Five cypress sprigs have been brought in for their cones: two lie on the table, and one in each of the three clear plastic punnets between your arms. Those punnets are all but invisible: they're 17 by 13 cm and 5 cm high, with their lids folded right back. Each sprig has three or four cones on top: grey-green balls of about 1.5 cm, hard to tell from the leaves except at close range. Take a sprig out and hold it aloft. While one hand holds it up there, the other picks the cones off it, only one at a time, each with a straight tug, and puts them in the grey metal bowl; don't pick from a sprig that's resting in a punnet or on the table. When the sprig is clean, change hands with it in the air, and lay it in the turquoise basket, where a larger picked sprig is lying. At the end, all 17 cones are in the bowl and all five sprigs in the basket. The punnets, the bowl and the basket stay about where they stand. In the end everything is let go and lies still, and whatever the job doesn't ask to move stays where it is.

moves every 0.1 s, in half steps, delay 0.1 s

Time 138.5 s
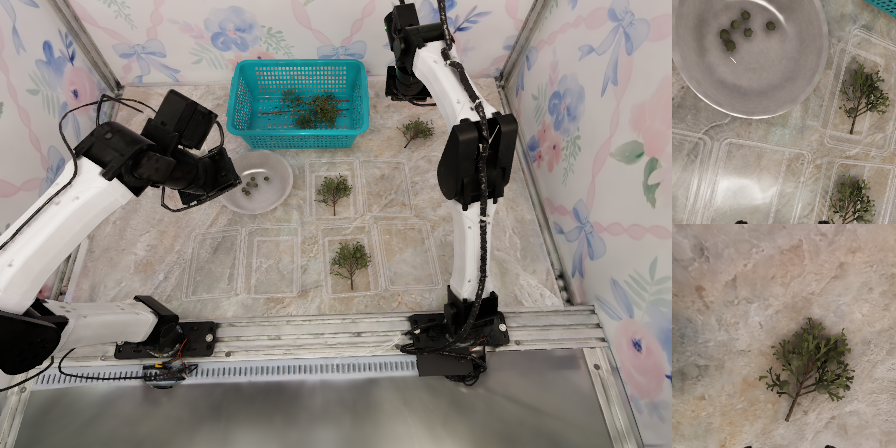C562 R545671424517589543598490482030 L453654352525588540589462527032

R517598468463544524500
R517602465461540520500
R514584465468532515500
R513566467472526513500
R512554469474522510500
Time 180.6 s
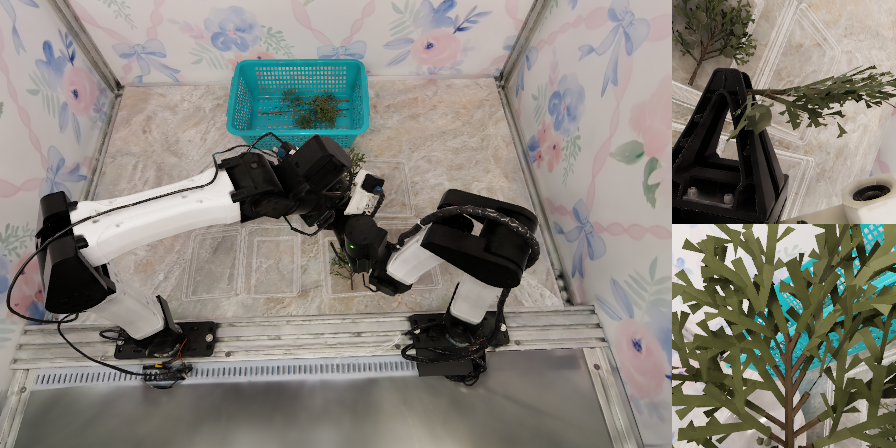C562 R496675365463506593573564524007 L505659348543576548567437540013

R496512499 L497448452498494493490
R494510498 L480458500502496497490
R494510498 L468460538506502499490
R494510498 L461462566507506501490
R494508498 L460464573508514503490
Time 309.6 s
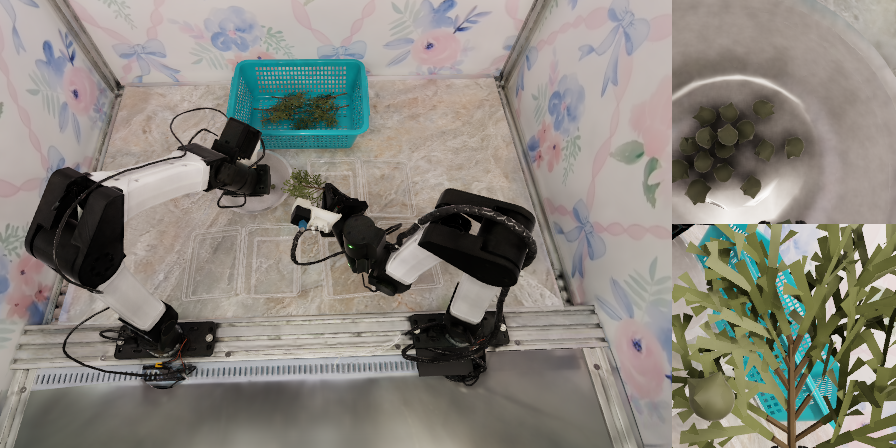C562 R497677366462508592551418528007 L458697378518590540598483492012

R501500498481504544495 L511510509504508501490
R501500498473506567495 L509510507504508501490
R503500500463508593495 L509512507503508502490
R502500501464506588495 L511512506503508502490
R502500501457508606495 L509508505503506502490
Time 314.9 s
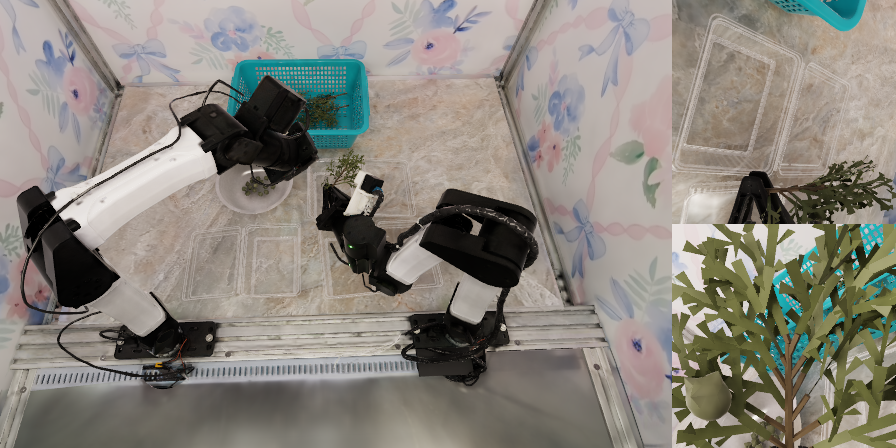C562 R496676365463508593573564524007 L491655366542580543576443531024

L545496456496474482500
L539508470496472482500
L524512486498476486500
L514522508500480490500
L507526523502486494500
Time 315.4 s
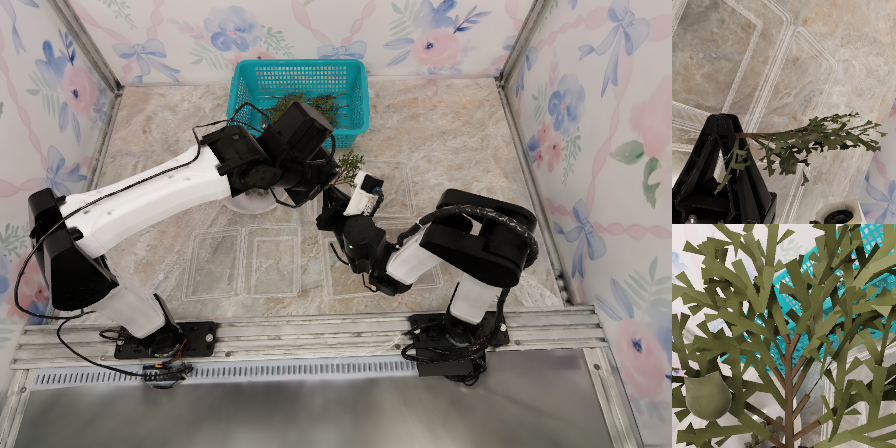C562 R496676365463508593573564524007 L501656357545577545566438541024

L508532529501490498500
L505534527502492501500
L501532524500494503500
L498528522
L497526520
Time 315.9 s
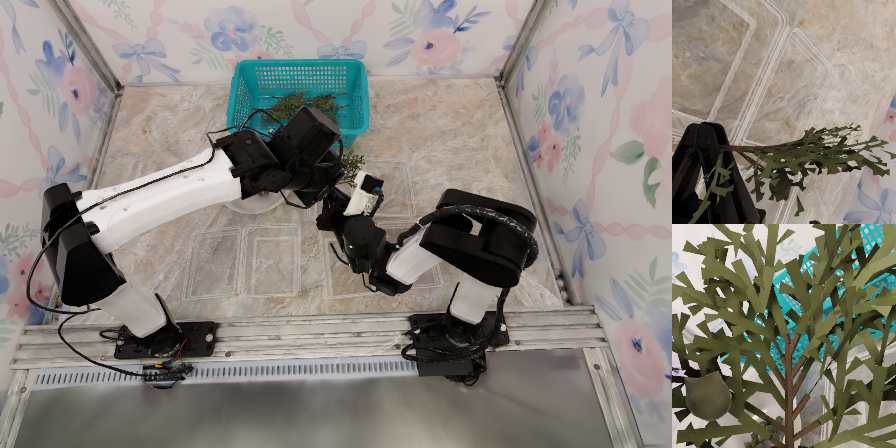C562 R496676365463508593573564524007 L504659360545576546564436542024

L497528520
L496526518
L496526515
L496526515
L494524511
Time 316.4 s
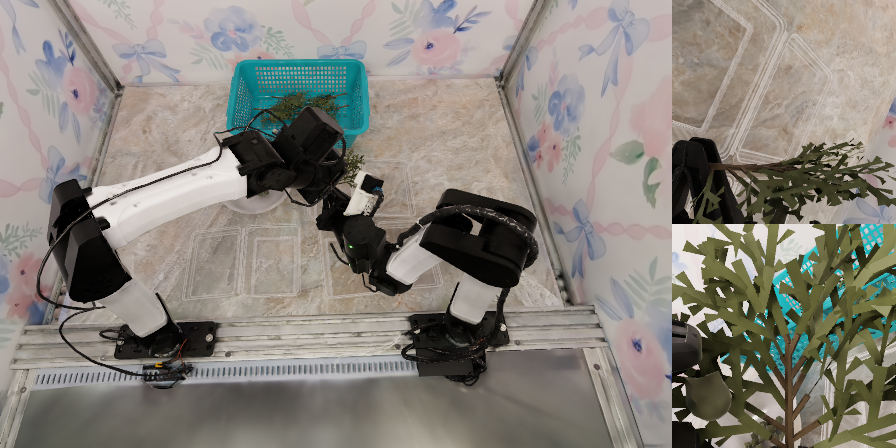C562 R496676365463508593573564524007 L505661363545576547564436543024

L493520509
L489520507
L491518505
L491518505
L491518505
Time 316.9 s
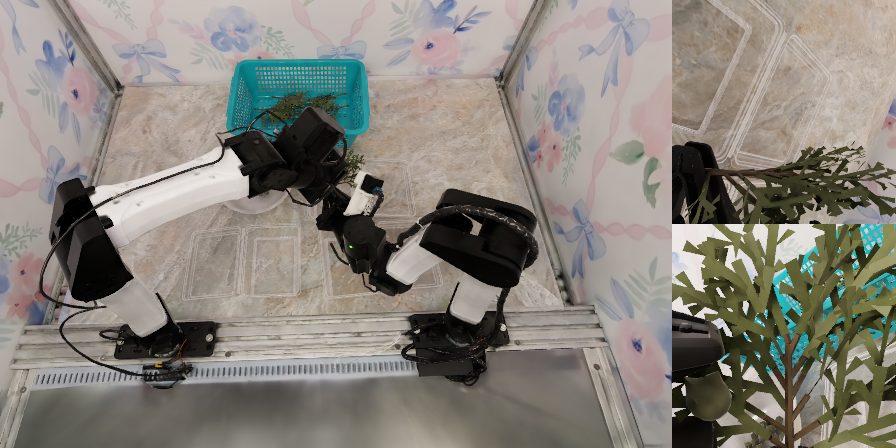C562 R496676365463508593573564524007 L505662363545576547564436543024

L491516505
L493510505
L498504503
hold
hold
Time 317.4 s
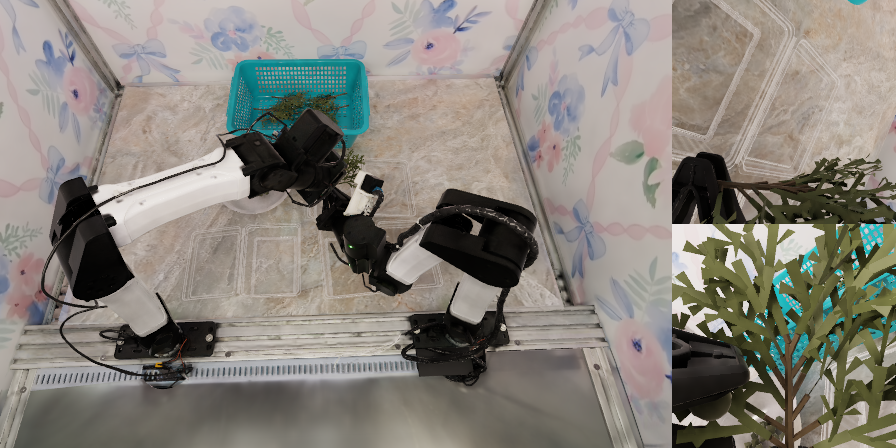C562 R496676365463508593573564524007 L504664364544577547564437544024

hold
L500500500501498498476
L500500500501498498476
L501488476498498499488
R499496502 L503474451498498499488
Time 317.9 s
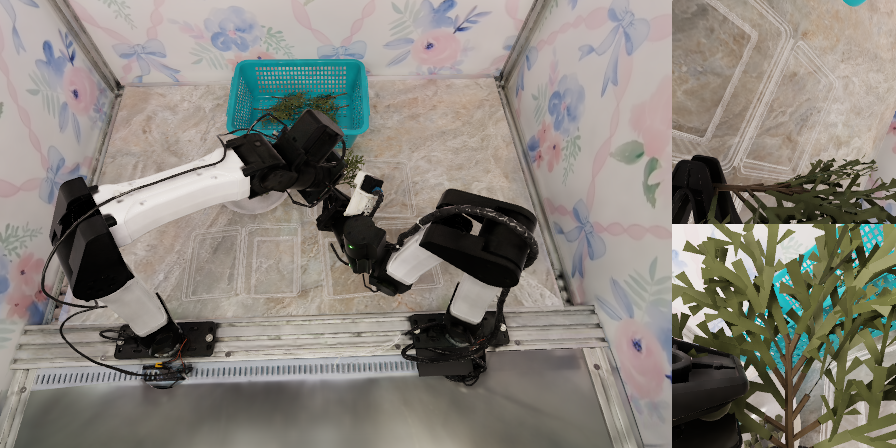C562 R496677365463509592573564524007 L504664364544576548564436543013

R499496502 L501460430498498499488
L504446407
R502502504 L508436387494504495490
R507510508498504496495 L516430373491510493490
R505512507498504496495 L507424394493502492490
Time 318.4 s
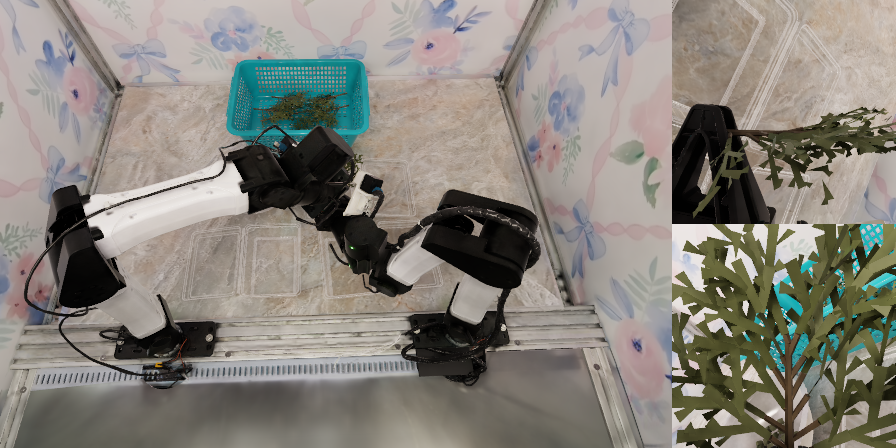C562 R496674365461506592571565526007 L507660349543577547567438541013

R502512504498502496495 L494434437498494493490
R502512504 L484448459498490496490
R500512503 L468466503500496503490
R500510500 L456472537502502504490
R498506499 L450476560504508508490
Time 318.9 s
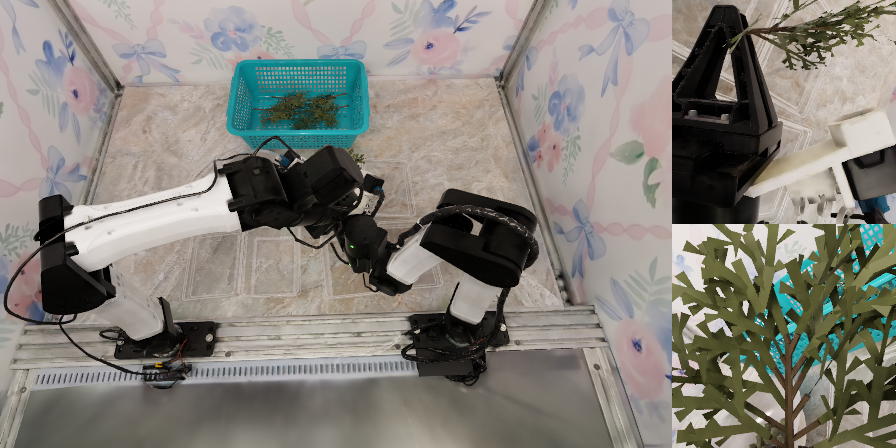C562 R496676365462507592573564525007 L506655344541578547567439543013

L449478569504514508490
L453480563505520509490
L472478539503522505490
L472480536502524507490
L466484540504524508490
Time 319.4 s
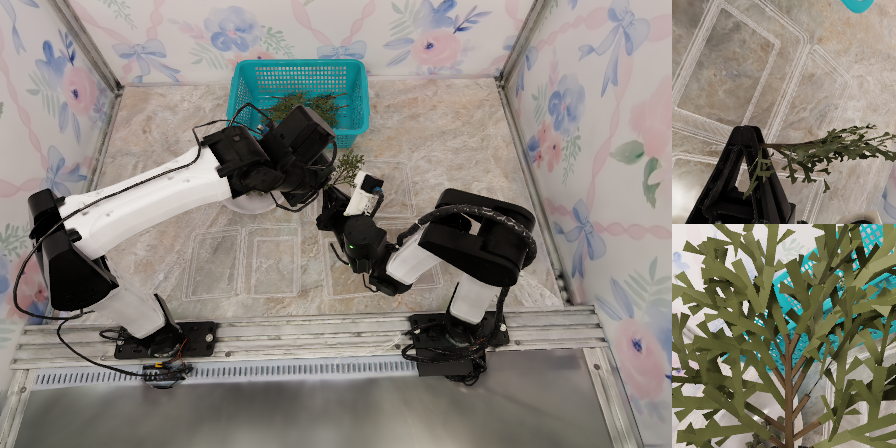C562 R496676365462508592573564524007 L496656358536580548572444540013

L458490551504524511490
L468492538503522510490
L464500530503524510490
L457504525501524511490
L444508530501526511490
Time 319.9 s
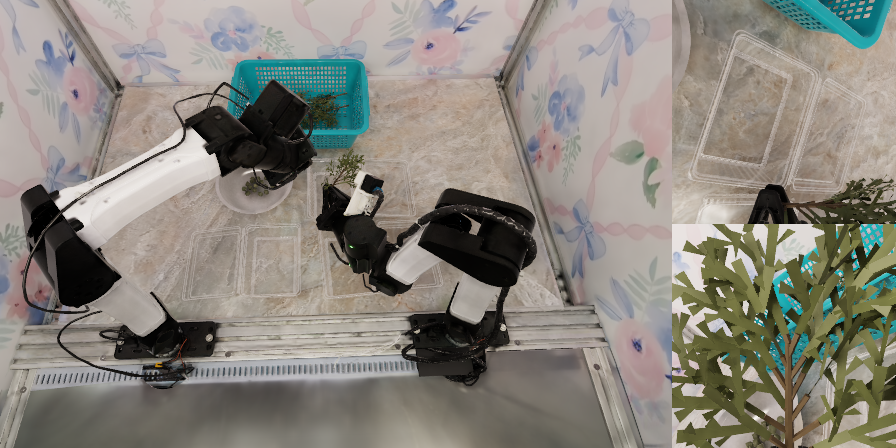C562 R496676365462508592573564524007 L487657368534582546580448532013

L451508520500520510490
L447514509501522511490
L445514502503524510490
L432516503503524510490
L445496505506520505490
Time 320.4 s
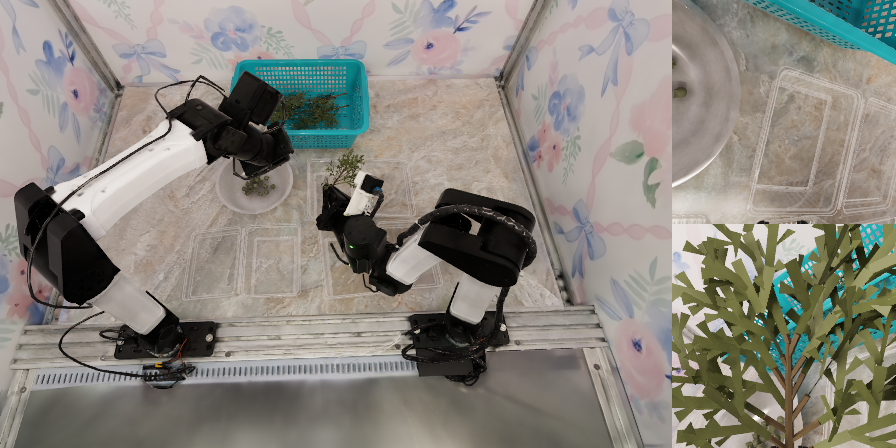C562 R496676365462508592573564524007 L474664374529586542587458526013

L449488506510522503490
L449490506512524504490
L437500506509524507490
L449496506509520505490
L458504508509522505490
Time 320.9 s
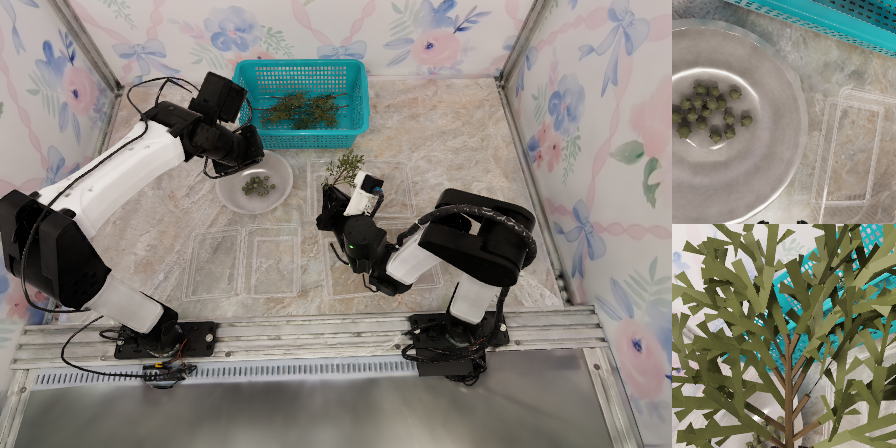C562 R496676365462508592573564524007 L459669377525588541592465519013

L461514510511524506490
L453526514511526509490
L465514513511522506490
L483524515512522507490
L498538519512524507490
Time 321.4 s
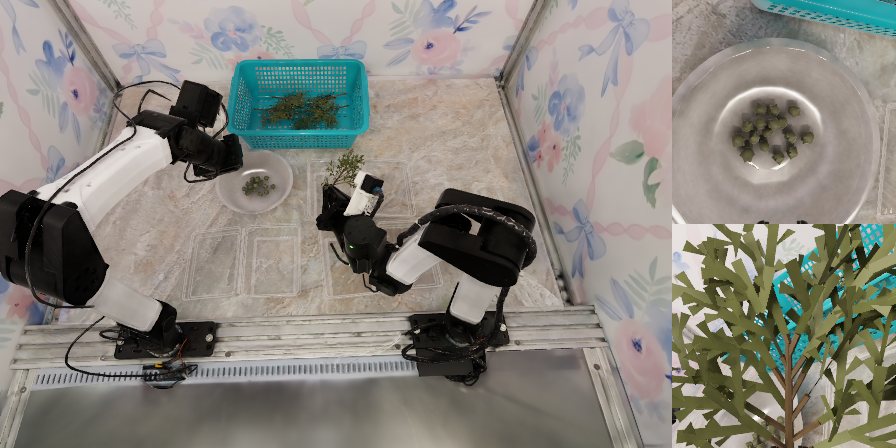C562 R496676365462508592573564524007 L447677379522589540596473508013

L498560522511524509490
L500544520509518507490
L504542524511516506490
L511534524512514504490
L511538524511512506490
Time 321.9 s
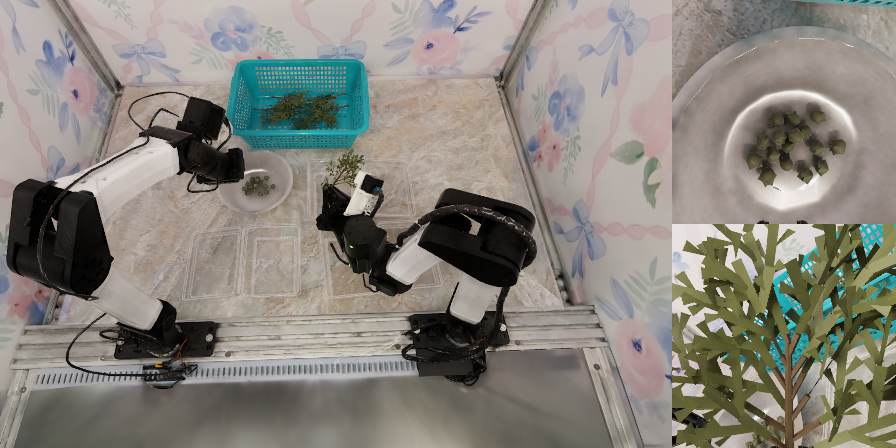C562 R496676365462508592573564524007 L446688380521590539598479498013

L511534519508510503490
L512526517508510503490
L512518517509508502490
L513516515507508501490
L511514511506506502490
